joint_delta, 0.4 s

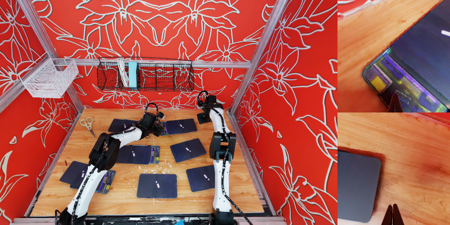R joints -4 148 141 -58 -9 -21, 595 -319 61, 42 12 -90, 31 -95 2, 0. L joints -29 146 113 -9 6 5, 560 -38 19, 61 -46 -65, -60 -80 0, 0. Camera -120 -68 860, 70 -2 -71, -1 -100 3

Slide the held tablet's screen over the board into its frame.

R507499420554497494500
